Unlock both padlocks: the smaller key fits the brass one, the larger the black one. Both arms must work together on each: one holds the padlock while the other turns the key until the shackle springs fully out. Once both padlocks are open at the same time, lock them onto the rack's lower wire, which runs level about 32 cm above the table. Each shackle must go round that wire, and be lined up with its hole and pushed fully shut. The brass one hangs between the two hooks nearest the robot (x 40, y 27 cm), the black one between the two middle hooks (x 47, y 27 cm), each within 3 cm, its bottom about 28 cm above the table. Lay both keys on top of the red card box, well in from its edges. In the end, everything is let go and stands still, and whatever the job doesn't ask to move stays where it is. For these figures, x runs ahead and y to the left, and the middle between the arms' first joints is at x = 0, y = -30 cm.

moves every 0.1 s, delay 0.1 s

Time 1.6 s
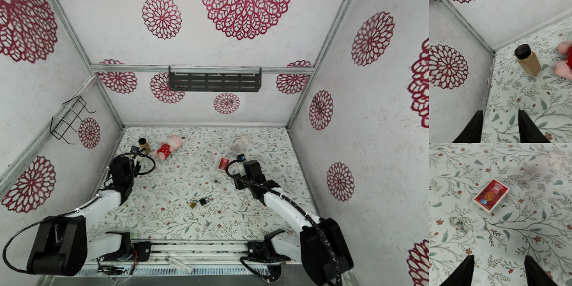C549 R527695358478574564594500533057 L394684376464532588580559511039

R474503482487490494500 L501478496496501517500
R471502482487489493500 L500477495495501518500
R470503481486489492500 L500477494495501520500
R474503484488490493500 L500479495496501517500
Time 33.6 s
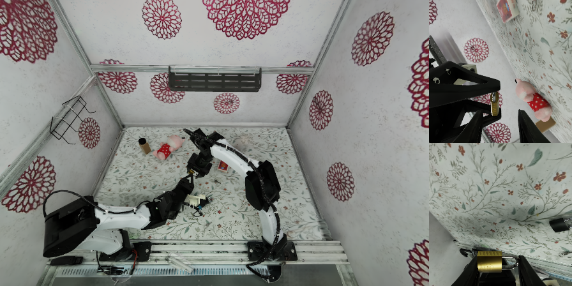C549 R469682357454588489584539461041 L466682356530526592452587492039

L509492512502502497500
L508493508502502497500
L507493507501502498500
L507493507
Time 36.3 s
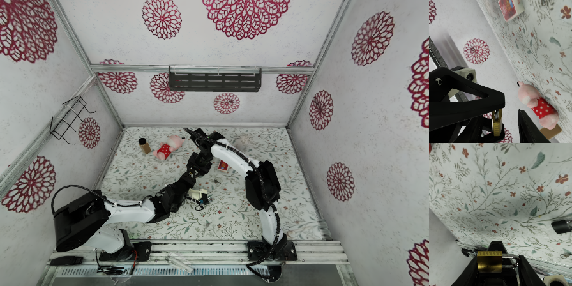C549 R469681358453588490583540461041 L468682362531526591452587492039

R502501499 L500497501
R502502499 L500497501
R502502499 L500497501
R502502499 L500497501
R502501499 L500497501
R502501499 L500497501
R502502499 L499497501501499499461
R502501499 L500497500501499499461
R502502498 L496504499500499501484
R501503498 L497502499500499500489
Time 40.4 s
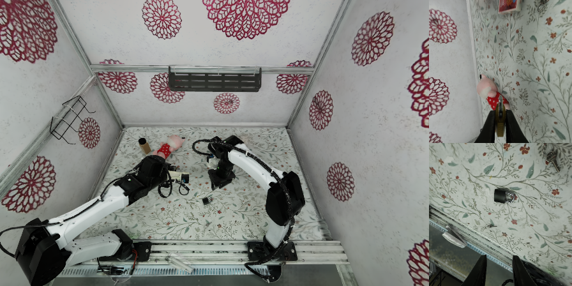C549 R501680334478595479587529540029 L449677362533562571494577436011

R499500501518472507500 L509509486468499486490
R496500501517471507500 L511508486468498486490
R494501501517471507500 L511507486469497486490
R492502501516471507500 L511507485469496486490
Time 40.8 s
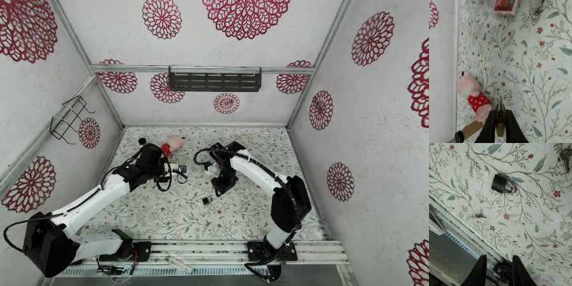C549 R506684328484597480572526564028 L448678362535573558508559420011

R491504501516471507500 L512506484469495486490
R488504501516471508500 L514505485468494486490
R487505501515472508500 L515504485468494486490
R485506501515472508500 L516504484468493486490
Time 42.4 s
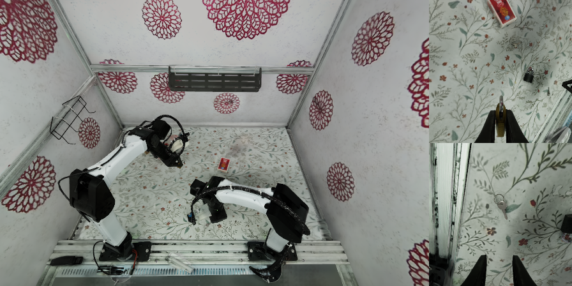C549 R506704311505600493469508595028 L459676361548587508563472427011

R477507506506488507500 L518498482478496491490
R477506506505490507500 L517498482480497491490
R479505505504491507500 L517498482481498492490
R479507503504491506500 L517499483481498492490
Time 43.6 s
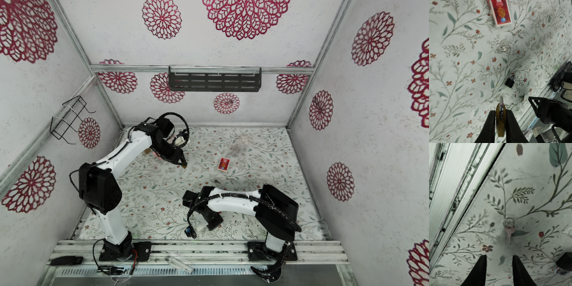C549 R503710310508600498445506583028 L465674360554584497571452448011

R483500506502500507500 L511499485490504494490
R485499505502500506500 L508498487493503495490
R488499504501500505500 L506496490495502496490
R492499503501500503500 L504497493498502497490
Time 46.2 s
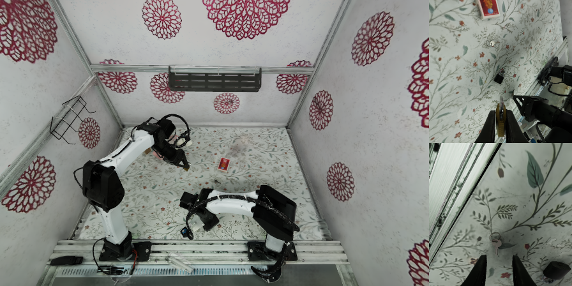C549 R497713310501600502444499583028 L468673356558580487567444451011

R502512498
R502511499
R502511499
R502512499499501499500
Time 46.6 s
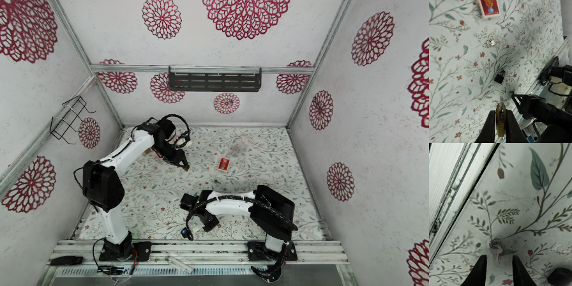C549 R497715310500600502444499583028 L467673356558580487567444451011

R503512498
R503511498
R504510498
R504509498
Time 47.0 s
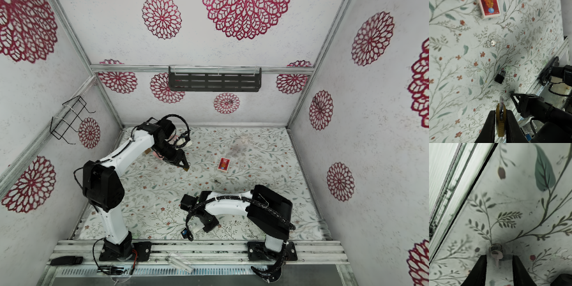C549 R497717310501600501444500583028 L467673356558580487567444451011

R504508498
R502506498
R502506499
R503506498
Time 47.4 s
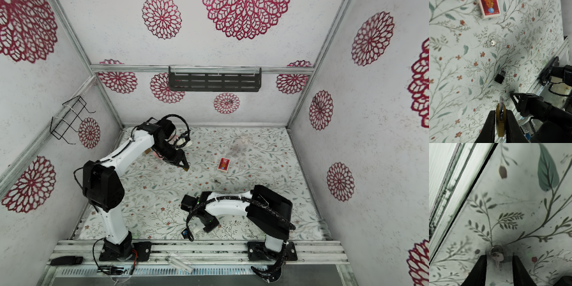C549 R498718310501600501444500583028 L467673356558580487567444451011

R503505498
R502503499
hold
hold
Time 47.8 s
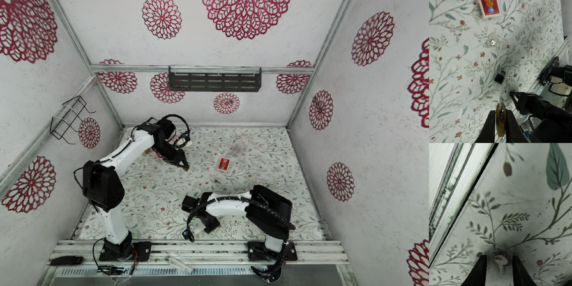C549 R498719309501600501445500584028 L467673356558580487567444451011

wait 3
R500502500
R500504500
R500503500
R500503500
R500503500500500499472
R500503500500500499472
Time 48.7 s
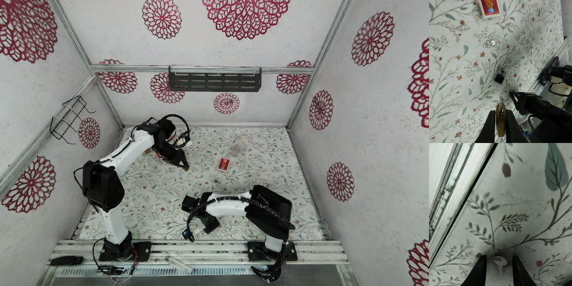C549 R498719309501600501445500584021 L467673356558580487567444451011

R501503500500500499489
R501503500500500499489
R502503500500500499489
R501503500
R501503500
R501499500
R502495500
R501487500
R501479500
R500465500
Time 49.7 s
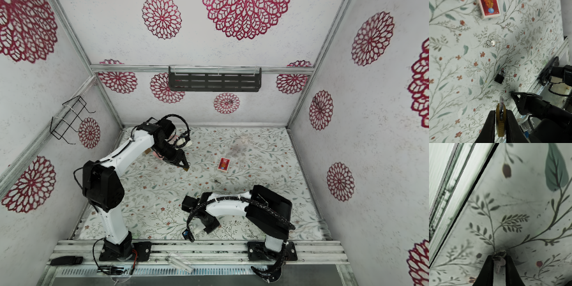C549 R499719309502600500445501584013 L467673356558580487567444451011

R497451502
R497457502
R499468501
R504482500
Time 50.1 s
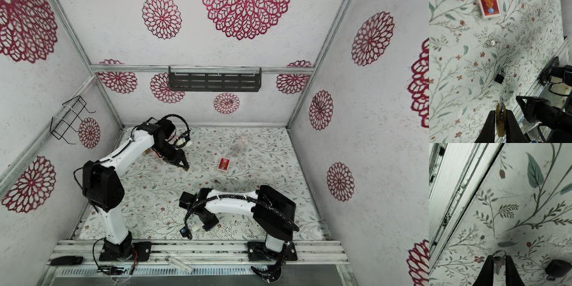C549 R497710309502600500445501584013 L467673356558580487567444451011

R503488500
R500488501
R498488502
R497488502
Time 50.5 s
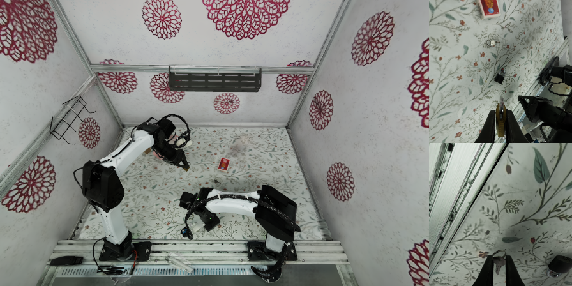C549 R499709309504600499445503584013 L467673356558580487567444451011

R496489502
R497494502
hold
hold
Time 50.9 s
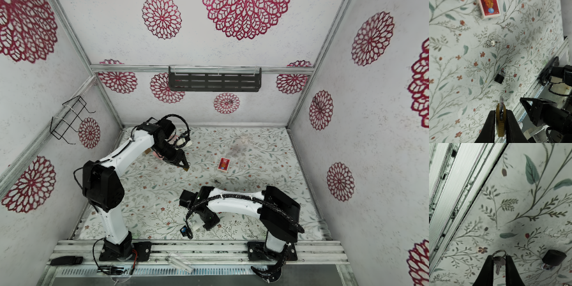C549 R498706309502600500445500584013 L467673356558580487567444451011

hold
R498490503503497502490 L512501490496502499490
R496478505505494505490 L523502481493503499490
R494470507507492508490 L531502474491504498490
R493465509509490509490 L535503471489504498490
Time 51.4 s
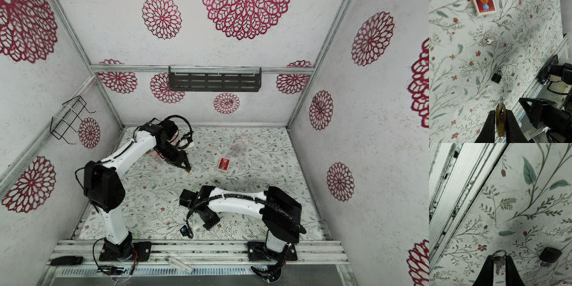C549 R497703310499600502443498582013 L471673353557580484566444450011

R494466510510489509490 L535503471487503497490
R495470510510489507490 L535503474487503497490
R495472510510489507490 L536504474485503498490
R494472511511489507490 L538506474485503499490
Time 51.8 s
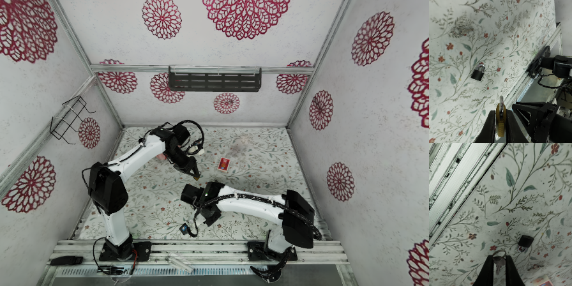C549 R495693312488599510437485576013 L481672343556579475562439451011

R494473511511490507490 L538507476485502499490
R492471513514489509490 L527505485488501499490
R489468514516488511490 L516502495491499499490
R487468516518487512490 L509501503494498498490
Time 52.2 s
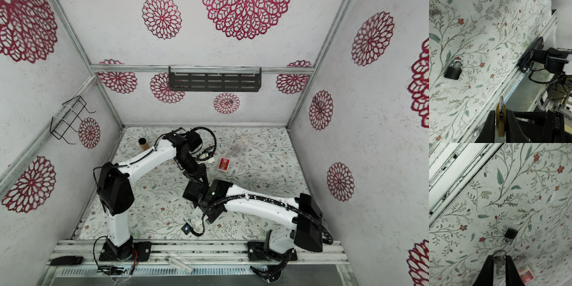C549 R495686315480597517431474568013 L490673335554576464561435454011

R484468517519487513490 L505502505495498499490
R482471518520487513490 L504503504495499499490
R481474518521488513490 L504503504495499499490
R484483515516491510490 L503503503496499499490
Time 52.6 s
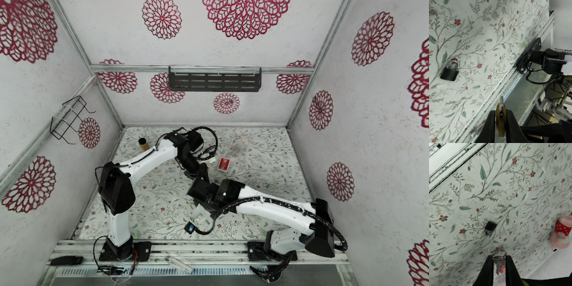C549 R492677319467590528428456553013 L491673335555575464561434456011

R491494515511494506490 L501502502497499499490
R495501517507497504490
R498504518505499503490
R499502519504500503490
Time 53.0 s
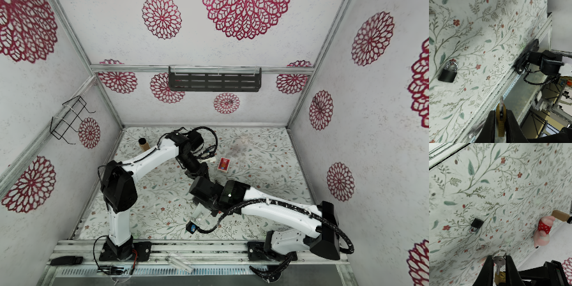C549 R491675322461586533426449544013 L492673336556574462561432458011

R498501516503500503490
R498501514503499504490
R498502513502499503490
R498502513502499503490
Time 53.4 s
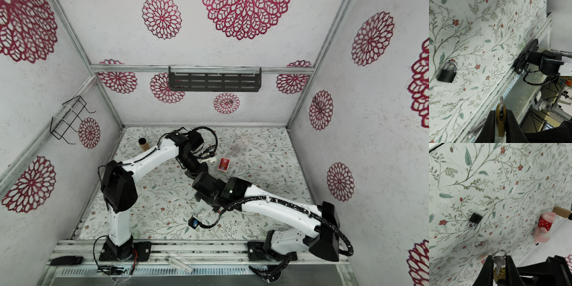C549 R493675326461585534426449544013 L492673336556573462560432458011

R497501511502499503490
R496501509502499504490
R495501506502500504490
R495501505502500503490
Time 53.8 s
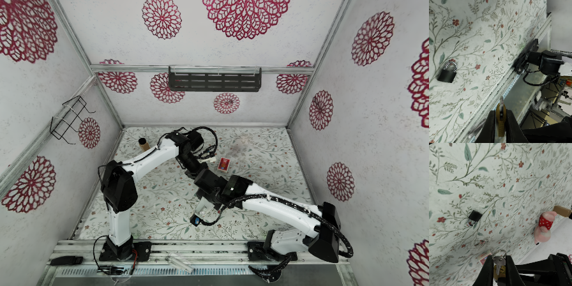C549 R494675328461585534426449544013 L492673336556573462560432458011

R495501505502500503490
R494500505502500503490
R495500505502500503490
R496499504
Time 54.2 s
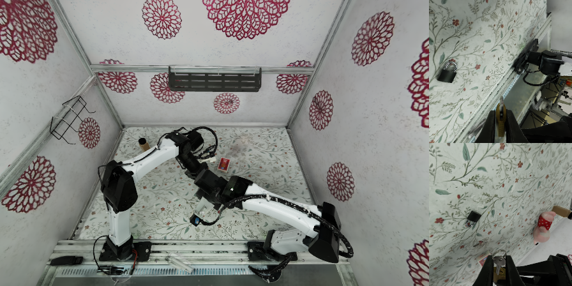C549 R493676328460585535426448543013 L492673336556573462560432458011

R498500503
hold
hold
hold
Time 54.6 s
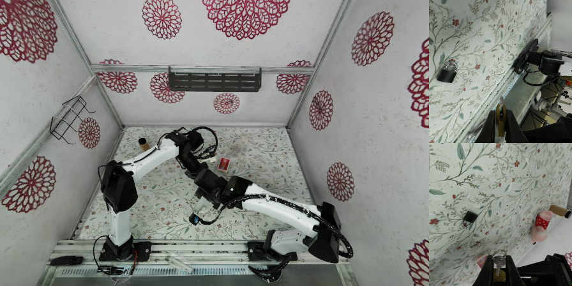C549 R492676329458584536427446542013 L492673336556573462560432458011

hold
R502501502
R502502505
R502503507
R501503507
R500504506
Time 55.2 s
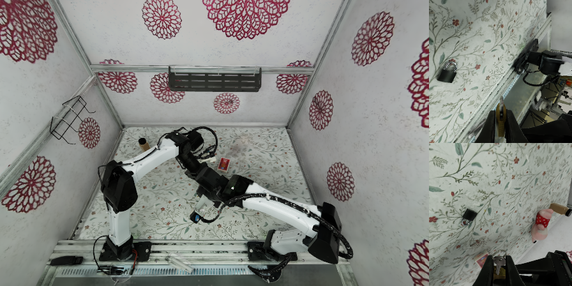C549 R493676331458583536428445543013 L492673336556573462560432458011

R499505505
R499505504
R499506503
R500506503
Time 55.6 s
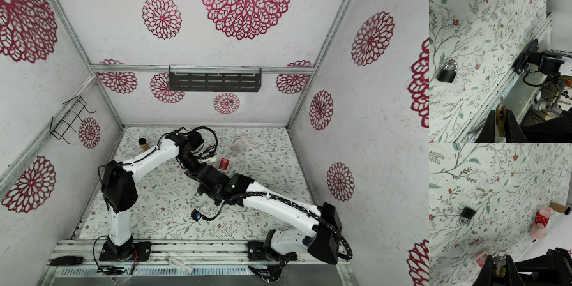C549 R493676333458583537428445542013 L492673336556573462560432458011

R500507504
R500506504
R499506504
R498507503
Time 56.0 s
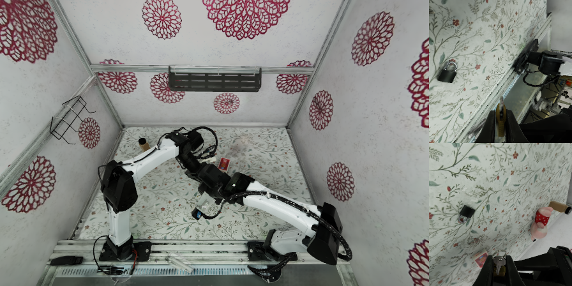C549 R494676334457583537428444542013 L492673336556573462560432458011

R498508503
R498509504
R498509504
R499508505
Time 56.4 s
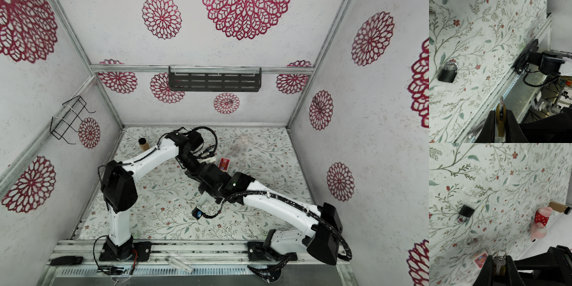C549 R494676334457582537428444542013 L491674336556573462561432459011

R500508505
R501507505
R501507504
R501507504
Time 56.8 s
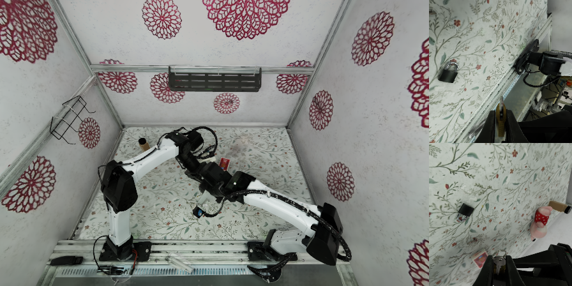C549 R494676335457582536429444542013 L491674336556574462561432458011

R501507504
R500507503
R500507503
R500507503
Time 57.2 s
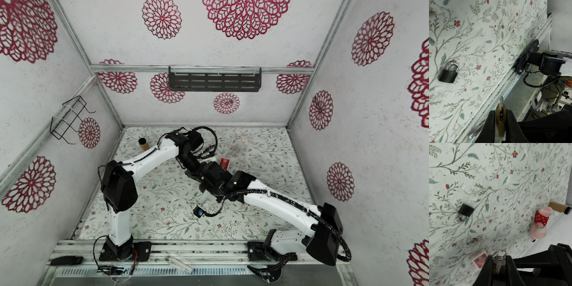C549 R494676335456582536428444542013 L491674336556574462561432458011

R500507503
R501506503
R501504502 L501497498
R501503501 L502496498
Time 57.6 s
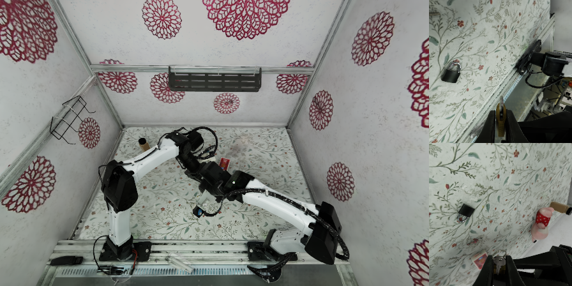C549 R494677336457583535428445542013 L491675337555575463562434458011

R501502501 L502496498
L502496498
L502496498
L502496497
L502496498
L502496497
L502496497
L502496498
L501496498
L502497498
R500499498 L502497498
R500498496 L502497498
R500498494 L501497498
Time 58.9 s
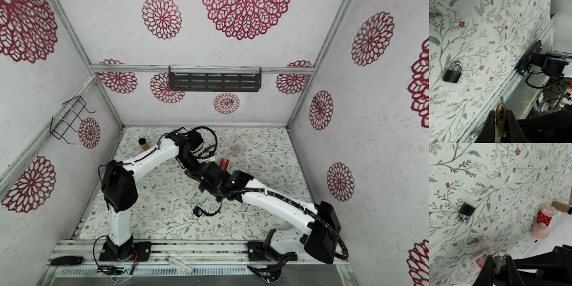C549 R494678336458583536428445542013 L491675337555575463562434458011

R499497492 L501497498
R497497490 L501497498
R496497490 L501497498
R494497489 L501498498
